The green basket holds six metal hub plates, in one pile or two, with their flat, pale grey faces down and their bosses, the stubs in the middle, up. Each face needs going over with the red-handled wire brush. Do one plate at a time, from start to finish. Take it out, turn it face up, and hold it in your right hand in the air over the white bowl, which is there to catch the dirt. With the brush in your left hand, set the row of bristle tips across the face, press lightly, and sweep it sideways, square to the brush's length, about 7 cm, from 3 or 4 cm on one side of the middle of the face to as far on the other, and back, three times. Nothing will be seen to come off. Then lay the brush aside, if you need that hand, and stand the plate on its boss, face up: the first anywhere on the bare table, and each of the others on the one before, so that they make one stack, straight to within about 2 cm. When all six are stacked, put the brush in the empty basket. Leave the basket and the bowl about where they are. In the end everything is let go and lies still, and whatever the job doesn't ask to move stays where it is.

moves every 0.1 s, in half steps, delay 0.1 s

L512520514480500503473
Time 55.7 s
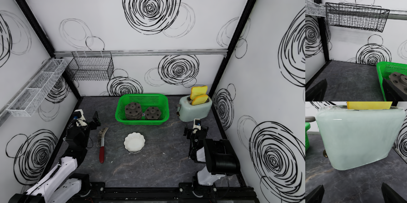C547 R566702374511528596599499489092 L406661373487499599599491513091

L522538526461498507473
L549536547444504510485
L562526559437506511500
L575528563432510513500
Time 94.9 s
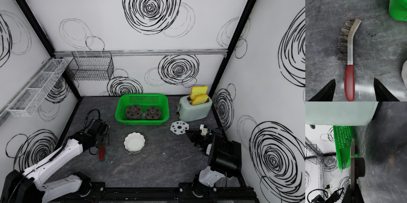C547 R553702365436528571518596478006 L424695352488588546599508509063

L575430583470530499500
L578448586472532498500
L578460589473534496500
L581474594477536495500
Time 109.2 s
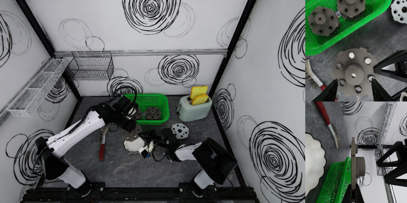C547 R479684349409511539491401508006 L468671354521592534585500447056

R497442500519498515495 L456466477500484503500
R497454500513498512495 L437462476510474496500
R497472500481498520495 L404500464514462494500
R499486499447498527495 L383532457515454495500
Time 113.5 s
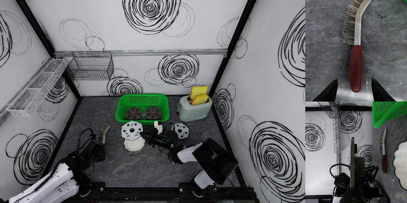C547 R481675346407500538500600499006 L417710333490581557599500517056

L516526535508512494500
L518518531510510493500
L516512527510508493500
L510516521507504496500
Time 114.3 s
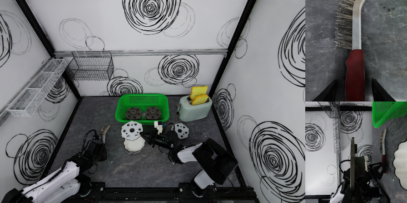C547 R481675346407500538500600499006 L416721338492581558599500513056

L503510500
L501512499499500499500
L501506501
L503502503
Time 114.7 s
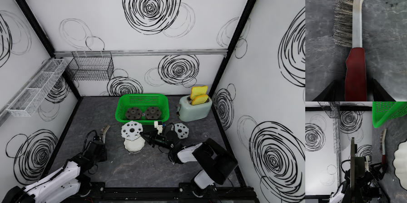C547 R481675346407500538500600499006 L416722337492582557599501514056

hold
hold
hold
hold
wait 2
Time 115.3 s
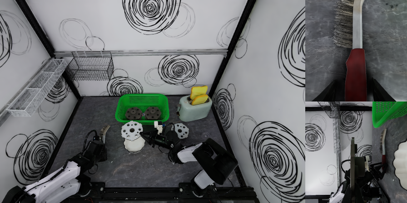C547 R481675346407500538500600499006 L416722338492581558599500514056

L503502500499500499460
L503502500499500499460
L504500498499500499463
L504500498497500497470
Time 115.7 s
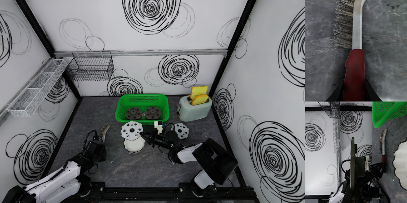C547 R481675346407500538500600499006 L415722338491581558599501514031

L504502498497500497470
L504500498497500497470
L501492490496500499490
L498482479492500500490
L505446477493498496490
L512416479494498492490
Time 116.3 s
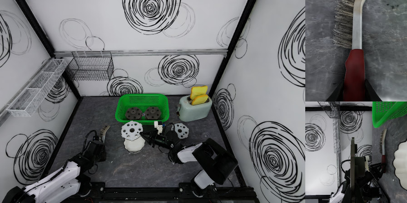C547 R481675346407500538500600499006 L416721336492582556599501514031

L532388498511494466490
L548374516526490441490
L560376516529492426490
L564376511526498420490
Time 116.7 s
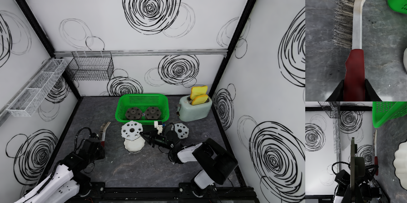C547 R481675346407500538500600499006 L422705337509576564596477514031

L571366510525506419490
L577354507528512419490
L582338507531520419490
L586326505535524420490
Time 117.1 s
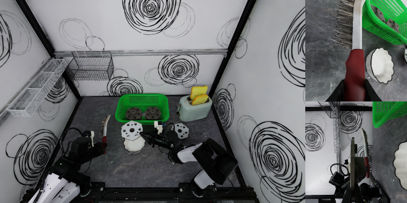C547 R481675346407500538500600499006 L431691337536563569581442510031

L586318502536528419490
L588310495538532417490
L583312485531536416490
L581312476525540416490
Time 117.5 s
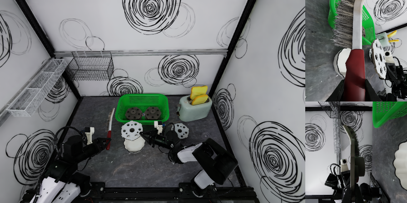C547 R481675346407500538500600499006 L443675337563540567555417498031

L576326462517546419490
L571340452508552422490
L564376445496554432490
L554410444486554442490
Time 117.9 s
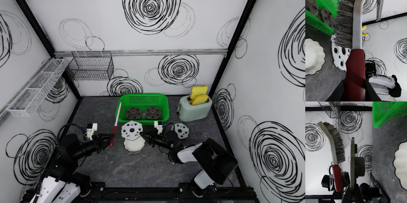C547 R481675346407500538500600499006 L454658332585514551520402493031

L539450454481544459490
L526472464482532472490
L515470476495520482490
L508464483505512486490
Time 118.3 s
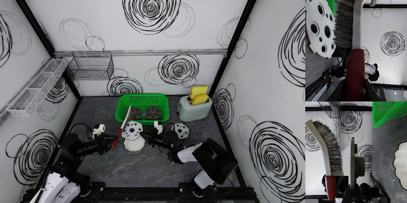C547 R481675346407500538500600499006 L459658327594508534505400508031

L503460489513506490490
L503460491515504493490
L501464493514502494490
L500466494515502495490
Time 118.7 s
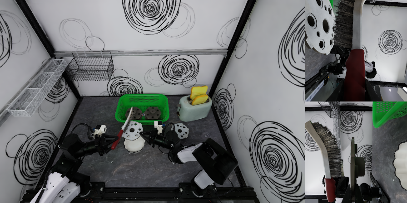C547 R481675346407500538500600499006 L459657327594506532503400509031

L500468494513502495490
L500472494511502497490
L498478496508500497490
L500482497507500498490
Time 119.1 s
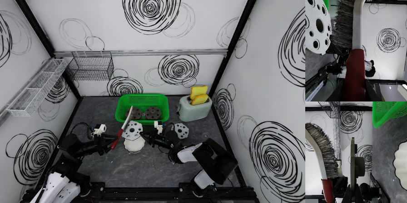C547 R481675346407500538500600499006 L459655326595503531502400505031

L499486499
L500492500
hold
hold
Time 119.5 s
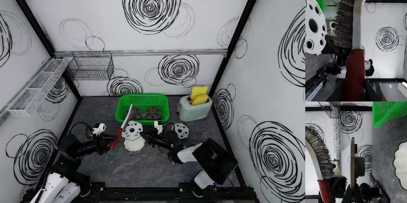C547 R481675346407500538500600499006 L459653326595502531501400502031

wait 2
L497526503496500502490
L493550504494498503490
L487578507487496505490
L486602509480496506490
L487598507470496505490
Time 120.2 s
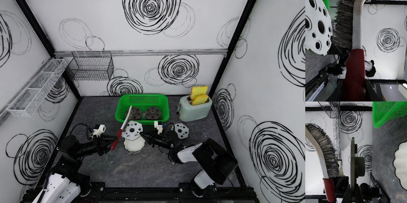C547 R481675346407500538500600499006 L457660327594504533502400507031

L489586503465496505490
L494552503476496502490
L500542506482496502490
R501496499 L527540498483502503490
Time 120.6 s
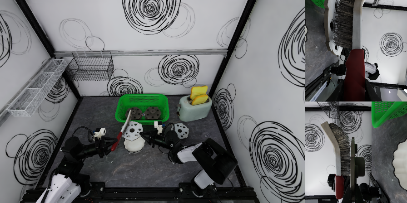C547 R481675346407501538500600498006 L457665328594506534503401511031

R501496499 L552540489486508503490
R500496497 L573542479486516506490
R500494497 L576542476486518506490
R500492497 L548540490486508506490
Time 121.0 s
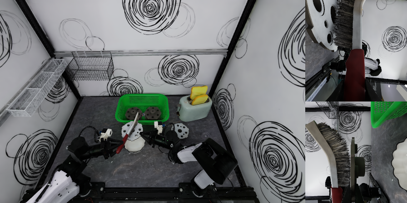C547 R481676346408502538501600498006 L467665323597507523505401510031

R500492497 L532542492483506509490
R500490497 L525544491482508510490
R500490497 L507548490479506510490
R498490496 L491552489475504512490
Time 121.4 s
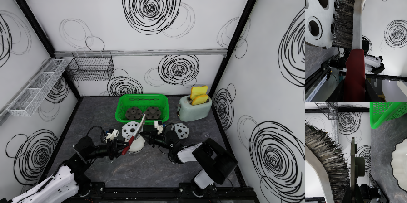C547 R482676347408502539501600497006 L471666322598507520505401509031

R497490494 L462550491473500511490
R498492496 L439550497472494509490
R500492497 L424548513473484508490
R500496497 L423548517476482505490
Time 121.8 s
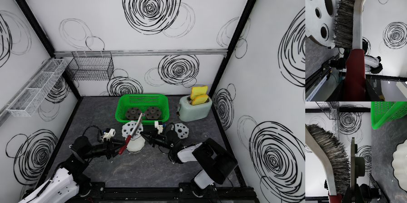C547 R482675347408500539499600499006 L463664325596506527503401510031

L440546517477484503490
R499506499 L455546515480486503490
R499506499 L486544506483494503490
R499506499 L509542503485498505490
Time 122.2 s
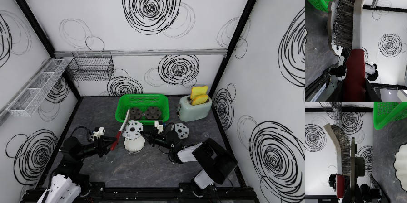C547 R482674347408499539499600500006 L455664329593505537502401510031

R499504499 L539542491486508503490
R499504499 L562540484487514505490
L574540477487518505490
L576540478487518505490
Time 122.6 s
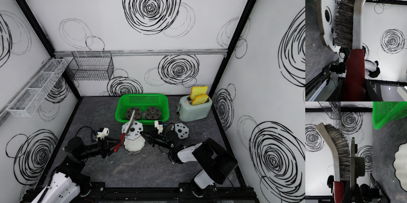C547 R482675347408500539500600499006 L464665324596506526504401510031

L548538490487508505490
L534540494485506507490
R501496499 L524542490483506509490
R501494499 L507546490480504512490
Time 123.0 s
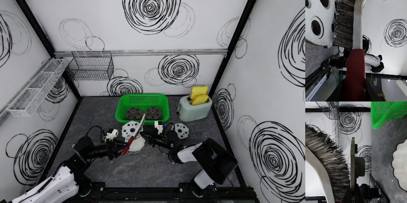C547 R482676347408501539500600498006 L471666322598506520505401509031

R501494499 L490548490478504512490
R498494496 L462546494476498510490
R500494497 L439546500475494509490
R501496501 L424546513475484506490
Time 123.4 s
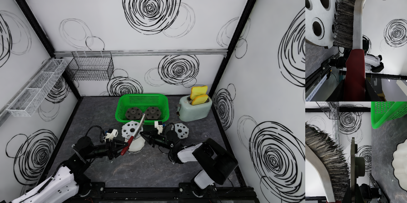C547 R482675347408501538500600498006 L467665323597506522504401510031

R503498503 L423544520476482505490
R502504504 L440542517480484503490
R502508504 L455544515480488503490
R500508503 L486542506483494503490
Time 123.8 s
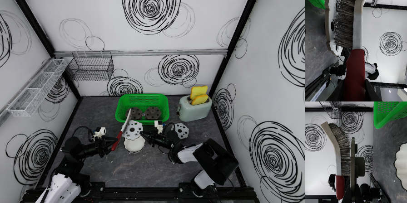C547 R482674346408499538499600500006 L456664328594505535502400509031

R500508503 L509542503483498503490
R500508503 L539540491485506505490
R500508503 L562540484486512503490
R500508500 L576540478485518505490
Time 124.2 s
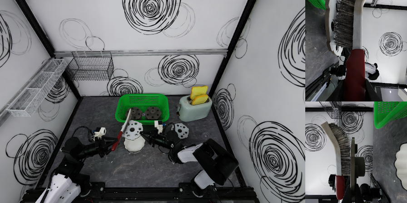C547 R482674346408499538499600500006 L460664326595505531503400509031

R500506500 L576542478485518507490
R500506500 L548540490486508506490
L532542492483506509490
L524542490480506509490
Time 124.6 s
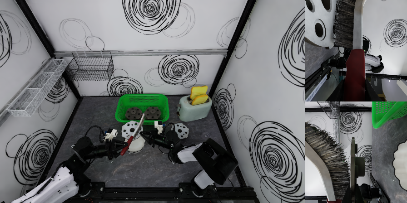C547 R482675347408500538500600499006 L471665322598506520505400509031

L508546491479504510490
L490550490475502512490
L460548495473498511490
L438548501472494509490
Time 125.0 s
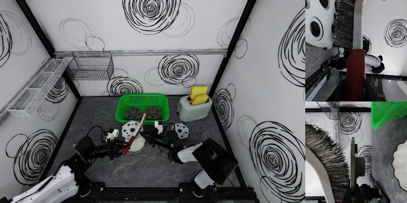C547 R482675347407501538500600498006 L470665322598506519505400509031

L424548516473484508490
L424544519476482505490
R500506500 L441542515479486502490
R500506500 L456542514482488502490
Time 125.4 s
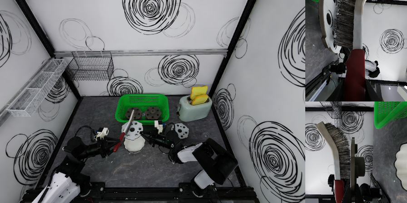C547 R482674347407499538499600500006 L457664328594505534502400509031

R500506500 L484536502486496503490
R500506500 L501530496492502503490
R500506500 L511504491494504503490
R500506500 L514476491496506502490
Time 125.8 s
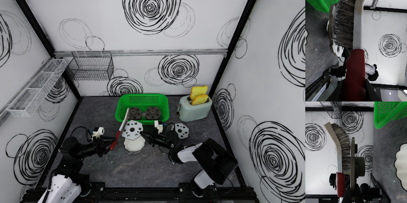C547 R482674347407499538499600500006 L455664328593505536502400509031

R500506500 L513444493501506501490
R500506500 L513420495508504500490
R500506500 L507448498
R500506500 L504486501
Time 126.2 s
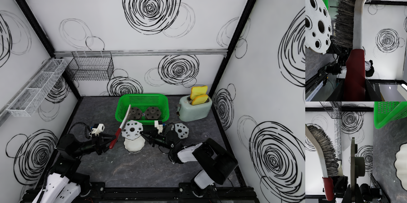C547 R482674347408499538499600500006 L458650325595501531501400502031

R500506500 L502518507492498503490
R500504500 L500524508490498504490
L500522508492498503490
L499520507492498503490
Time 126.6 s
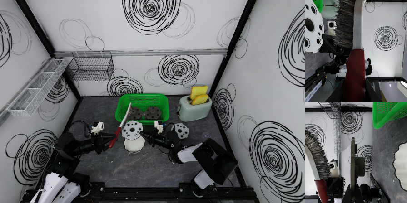C547 R482675347408500538499600499006 L458650325595502531501400503031

L500516506494498503490
L499514504
L500510503
L500508500
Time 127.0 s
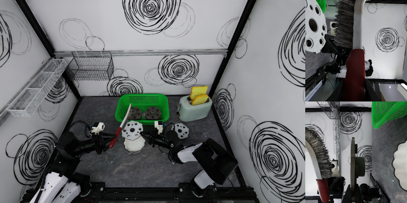C547 R482675347408500538500600499006 L458652326595504531502400505031

L500506500
L500506500
L500504500
hold
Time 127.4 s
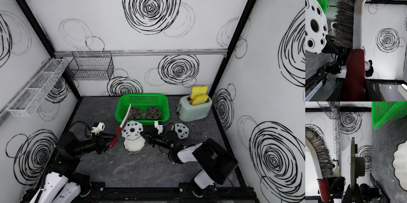C547 R482675347408500538500600499006 L458652326595504532503400505031

hold
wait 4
L495506487499500501490
L490512476494498503490
L480516472502490510490
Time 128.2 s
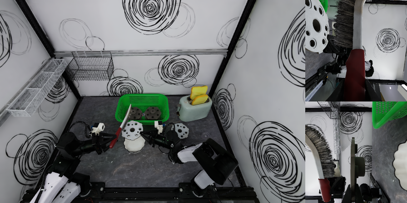C547 R482675347408500538500600499006 L457653325595505532503400506031

L473518477510484515490
L468532502523472531490
L462540528535462544490
R523504499499502499495 L456560538532460559490
